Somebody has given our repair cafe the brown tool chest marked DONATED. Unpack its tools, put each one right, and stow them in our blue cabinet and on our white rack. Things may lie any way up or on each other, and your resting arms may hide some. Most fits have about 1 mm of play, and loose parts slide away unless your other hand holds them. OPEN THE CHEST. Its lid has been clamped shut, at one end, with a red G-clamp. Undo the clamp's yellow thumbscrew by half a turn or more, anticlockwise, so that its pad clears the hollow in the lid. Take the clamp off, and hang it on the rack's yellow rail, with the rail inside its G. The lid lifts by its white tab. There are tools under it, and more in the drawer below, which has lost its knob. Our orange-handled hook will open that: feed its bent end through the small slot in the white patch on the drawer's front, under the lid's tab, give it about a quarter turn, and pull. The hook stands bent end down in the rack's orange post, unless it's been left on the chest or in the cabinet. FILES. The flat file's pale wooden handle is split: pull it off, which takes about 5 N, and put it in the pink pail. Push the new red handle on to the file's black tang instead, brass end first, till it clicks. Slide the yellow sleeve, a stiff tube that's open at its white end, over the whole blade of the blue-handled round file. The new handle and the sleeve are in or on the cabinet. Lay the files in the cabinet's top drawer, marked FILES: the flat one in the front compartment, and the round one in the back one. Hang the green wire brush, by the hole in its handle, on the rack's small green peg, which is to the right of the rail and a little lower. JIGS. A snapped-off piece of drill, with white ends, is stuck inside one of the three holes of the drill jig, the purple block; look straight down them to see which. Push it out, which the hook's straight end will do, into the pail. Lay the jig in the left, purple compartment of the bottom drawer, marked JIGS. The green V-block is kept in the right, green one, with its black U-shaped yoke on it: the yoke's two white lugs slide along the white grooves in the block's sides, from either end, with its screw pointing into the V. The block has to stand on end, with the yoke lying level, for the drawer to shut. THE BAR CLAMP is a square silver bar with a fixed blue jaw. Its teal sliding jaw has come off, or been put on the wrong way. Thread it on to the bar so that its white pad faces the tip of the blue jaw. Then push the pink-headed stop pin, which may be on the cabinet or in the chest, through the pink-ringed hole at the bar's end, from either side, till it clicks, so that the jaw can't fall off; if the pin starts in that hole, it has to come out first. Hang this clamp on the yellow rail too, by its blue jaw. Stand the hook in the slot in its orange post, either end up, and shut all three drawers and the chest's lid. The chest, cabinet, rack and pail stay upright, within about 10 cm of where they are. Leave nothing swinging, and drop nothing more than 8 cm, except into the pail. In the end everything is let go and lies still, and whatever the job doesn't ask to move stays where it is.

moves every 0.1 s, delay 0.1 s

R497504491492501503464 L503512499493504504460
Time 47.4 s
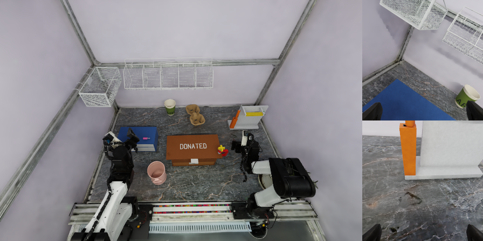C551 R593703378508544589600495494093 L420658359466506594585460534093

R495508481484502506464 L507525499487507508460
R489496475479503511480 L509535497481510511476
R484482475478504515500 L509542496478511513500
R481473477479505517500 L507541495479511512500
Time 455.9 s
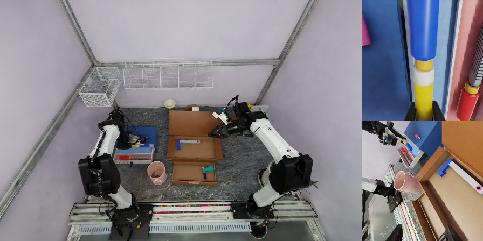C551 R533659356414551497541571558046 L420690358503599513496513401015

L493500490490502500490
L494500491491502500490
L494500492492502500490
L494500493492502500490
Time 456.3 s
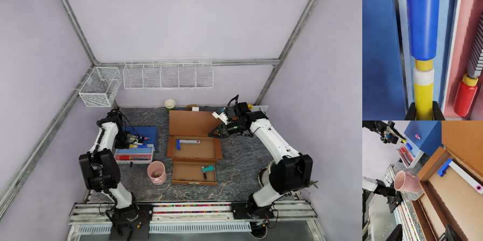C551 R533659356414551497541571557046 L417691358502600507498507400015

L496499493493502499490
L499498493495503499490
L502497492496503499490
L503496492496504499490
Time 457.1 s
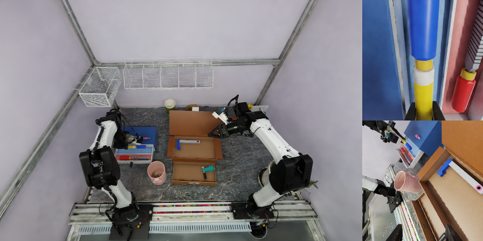C551 R533659356414551497541571557046 L415691357502600501498501400015

L501499497
hold
hold
hold
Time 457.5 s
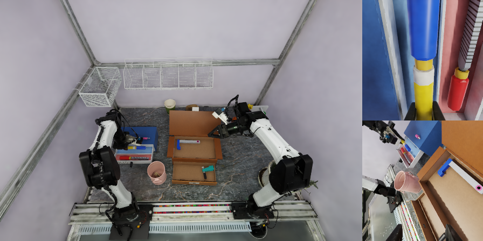C551 R533659356414551497541571557046 L416691356502600499496499400015

hold
L500507503
L500512505502499500490
L500515506
L500518504
L500518503
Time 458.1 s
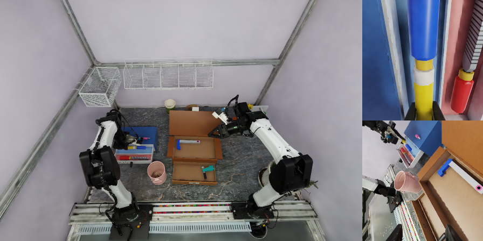C551 R533659356414551497541571557046 L415692357502600501496501400015

L501517502
L501515501
L501515500
L501515498499500500490
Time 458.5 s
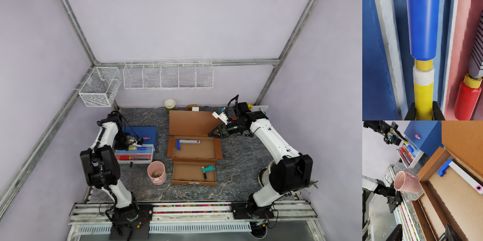C551 R533659356414551497541571557046 L415695357502600501496501400015

L502515497
L501512498
L501510499
L501508500
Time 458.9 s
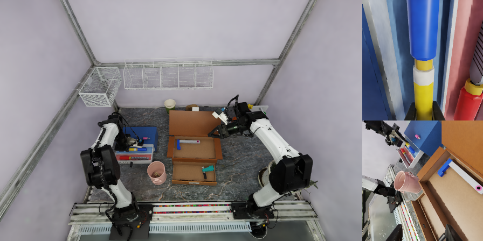C551 R533659356414551497541571557046 L416697356502600500496501400015

L501508499
L501508499
L501507499
L501504500
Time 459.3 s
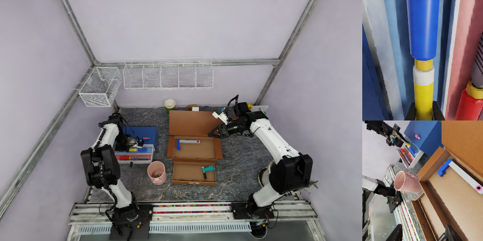C551 R533659356414551497541571557046 L416698356502600500496500400015

hold
hold
hold
L500500499499499500514
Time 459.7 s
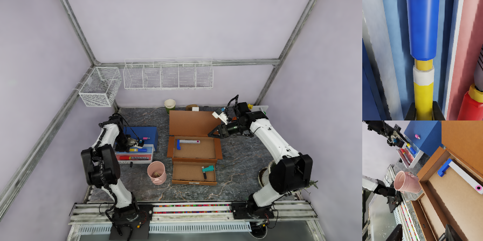C551 R533659356414551497541571557046 L416699356502600500496500400015

L500500499499499500514
L500500499499499500512
hold
hold
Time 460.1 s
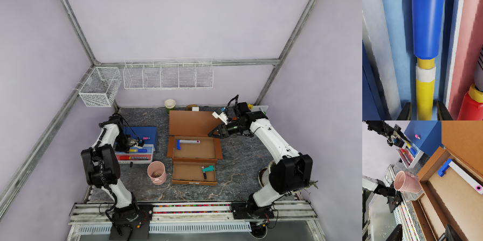C551 R533659356414551497541571557046 L416699356502600500496500400028

hold
hold
hold
hold
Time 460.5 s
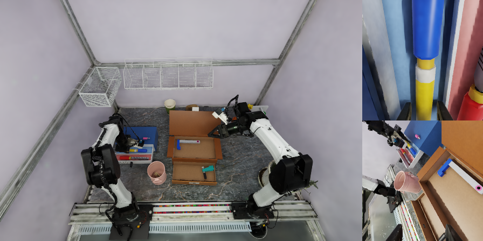C551 R533659356414551497541571557046 L416699356502600500497500400028

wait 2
L499499501
L499499502
L500499502
L500499502
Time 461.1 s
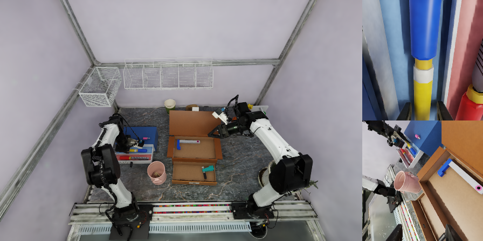C551 R533659356414551497541571557046 L416699356502600499497499400028

hold
hold
L501485496499499499500
L502472492497498498500
L502468494501491498500
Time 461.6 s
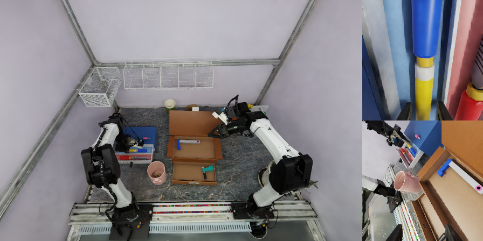C551 R533659356414551497541571557046 L415697356502600499497499400028

L503473495506485497500
L504482490508479495473
L504485488511475494473
L504490486511473493490
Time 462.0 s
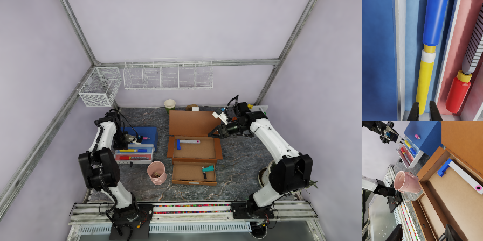C551 R533659356414551497541571557046 L415690355503600503510503401006

L505492488512473493500
L504494490513473492500
L504494491513473492500
L504495492513473491500
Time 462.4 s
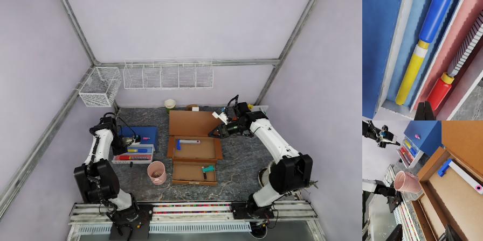C551 R533659356414551497541571557046 L416688349505599512536509407000

L504495494513474491500
L504496493513474491500
L504496494514474491500
L504496494514474490500
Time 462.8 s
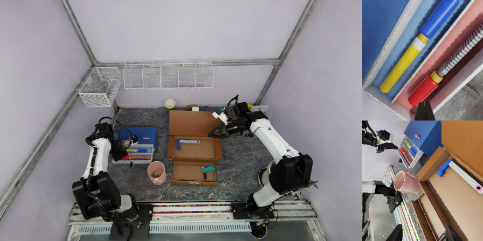C551 R533659356414551497541571557046 L416688343507597521560513421000

L503496494514474490500
L503497495514474489500
L503498495514475489500
L503498495514475489500
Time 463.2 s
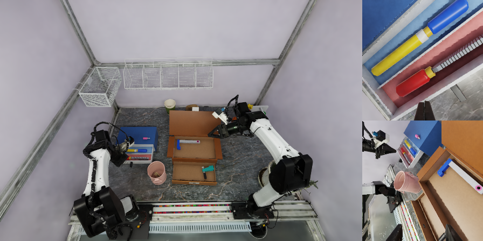C551 R533659356414551497541571557046 L417688338507595532579514441000

L502498495514476489500
L502499495514476489500
L502500495514476489500
L502501496514476489500
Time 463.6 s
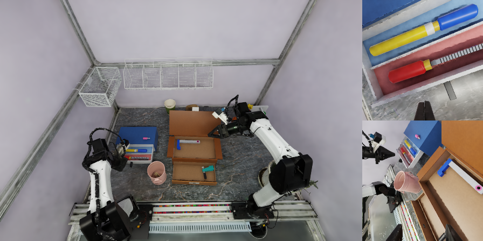C551 R533659356414551497541571557046 L417689333506591541593510464000

L501501496515476489500
L499504497515478490500
L498507498516479492500
L497509505513487496500
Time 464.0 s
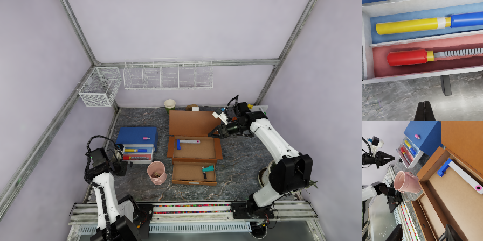C551 R533659356414551497541571557046 L418691328503586551599503489000

L496510511510494499500
L495507516509498501500
L496508517507499502500
L497505519507500502500
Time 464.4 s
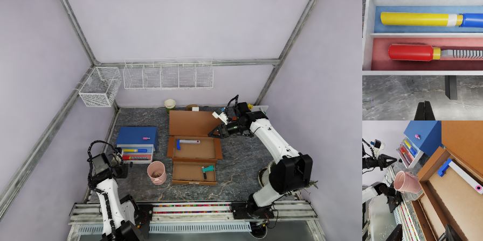C551 R533659356414551497541571557046 L417695328500584555600501498000

L496503521507500502500
L494500523507499503500
L494499523507498503500
L494497528507498504500
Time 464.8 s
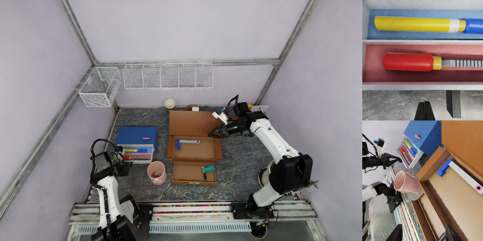C551 R533659356414551497541571557046 L418698332502583555600499498000

L493496533507498504500
L493494539507498504500
L492489545508498504500
L492484551510499505500
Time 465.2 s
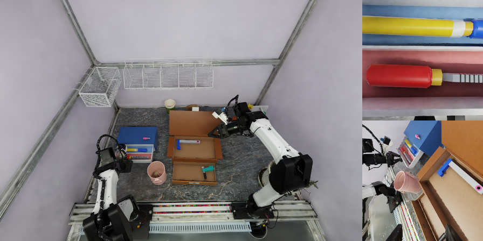C551 R533659356414551497541571557046 L419702337504586551600497498000

L492482554511499505500
L492482543512499505500
L492482540512499504500
L493483538512499504500
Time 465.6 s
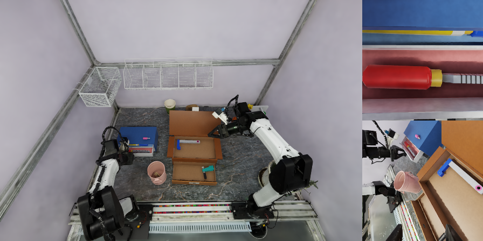C551 R533659356414551497541571557046 L419703346504587549600497497000

L493483540511500504500
L493483538511500504500
L493483534511500504500
L493483531511499504500
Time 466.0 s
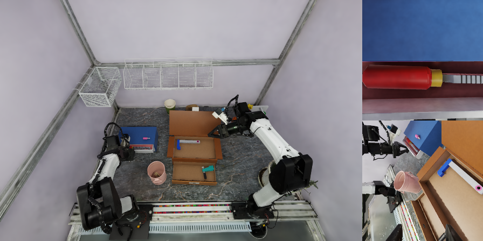C551 R533659356414551497541571557046 L419703352504587549600497497000

L493483529511499504500
L494483529511500504500
L494484529511500504500
L494484529511500505500
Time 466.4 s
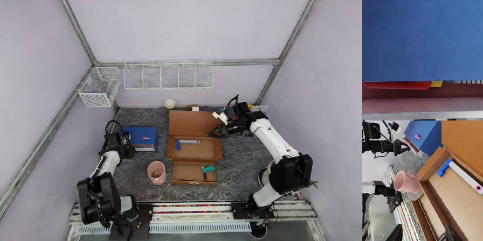C551 R533659356414551497541571557046 L419703355505587549600497497000

L494484526511500504500
L494484523511500504500
L494484521510500504500
L494483520511500504500
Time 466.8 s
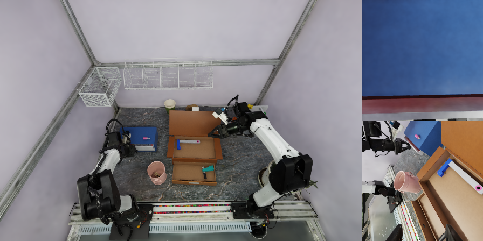C551 R533659356414551497541571557046 L419703357504587549600497497000

L494483520511500504500
L494484520511500504500
L494484519510500504500
L495485517509500503500
L496487514508500502500
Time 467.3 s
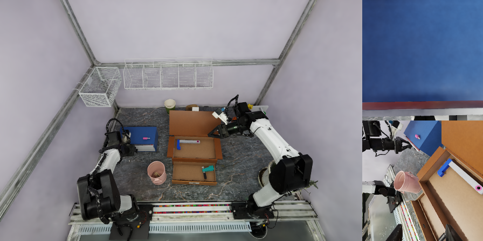C551 R533659356414551497541571557046 L418701359503585552600499497000

L498490510506500502500
L499494506504500501500
L500496502
L500497501
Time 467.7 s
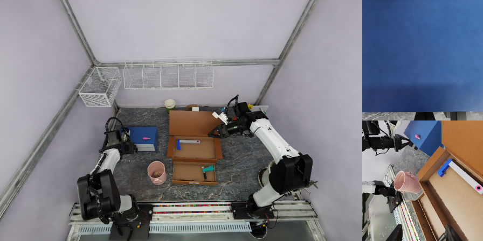C551 R533659356414551497541571557046 L417699362501583556600501497000

L500497501
L500497501
L500498501
L501498501
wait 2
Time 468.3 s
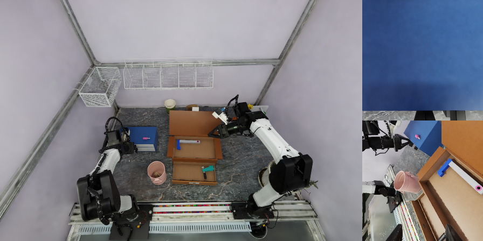C551 R533659356414551497541571557046 L417699362501582557600501497000

R509500500500503500500 L502495487499500499500
R517500501501506500500 L503490472497500499500
R517500500500505500500 L503493472496501498500
R517500497500505500500 L509500467490500496500
R516499494500505500500 L515512461482500494500
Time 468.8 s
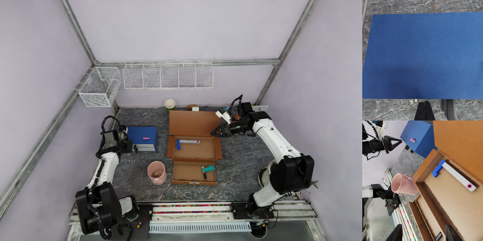C551 R538659359414551502544571555046 L417689362498575566600504498000

R516500492500505500500 L527510461477499493500
R515499492500505500500 L535499465476498493500
R511499492501503500500 L533500470477497494500
R506500493 L531505469475495495500
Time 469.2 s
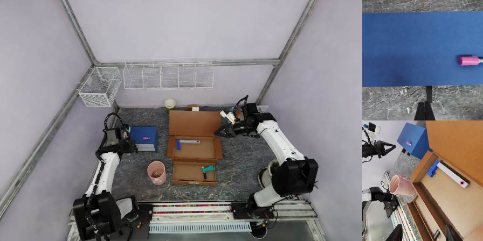C551 R542659359414551507547571553046 L425683359503579561600500495000

R503501493 L531512467472494497500
R501501493 L532513469472495499500
R501501493 L532515473474495501532
R501501493 L530517475475495503532
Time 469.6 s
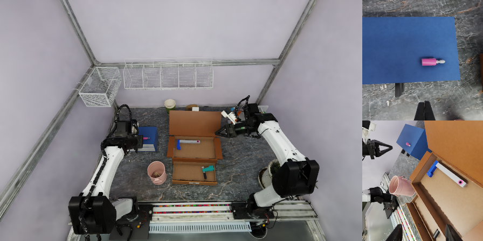C551 R543659359414551507547571553046 L438676359508584554600495494006

R501501493 L531516477476496505521
R501500494 L530517479478496507500
R501500497 L528518480479496509500
L527520480480496510500
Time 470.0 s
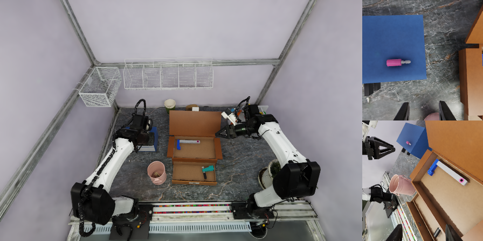C551 R543659357415551507547571553046 L454674360510588547599494491032

L512521480482495510500
L511523481483495511500
L514524481484495513500
L522525485485496514500
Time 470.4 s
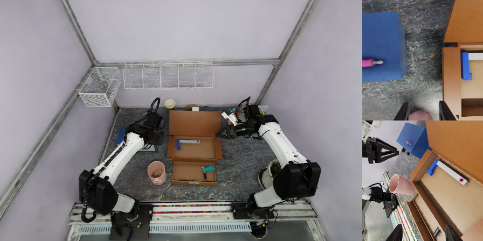C551 R543659357415551507547570553046 L466674360508590543600495492032

L514525483485497513500
L509527484486496514500
L510528484487495515500
L517529486488496516500
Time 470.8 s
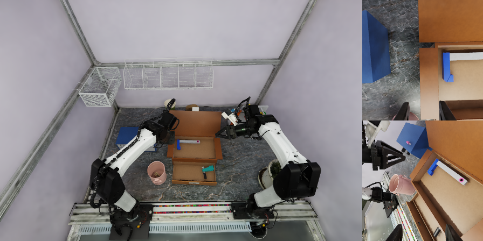C551 R543659357415551507547570553046 L478676361507591540600497491032

L510529484488497516500
L505531485489496516500
L503532486490495517500
L501532487491496517500
